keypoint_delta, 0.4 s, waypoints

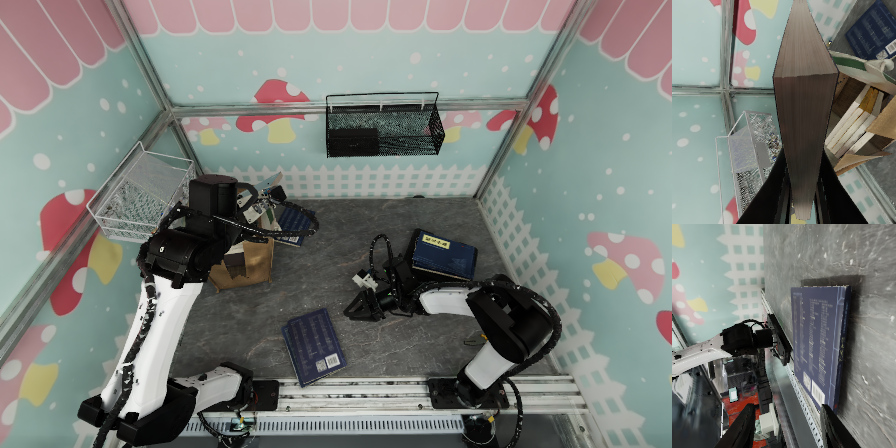R 40 793 318, -91 35 -25, 34 94 8, 44. L -217 464 438, -9 50 86, 44 80 -41, 13. Camera 890, 0 77 64, 100 0 0

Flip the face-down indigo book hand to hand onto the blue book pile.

R484565483504510494503500496 L426486491480517483486542473
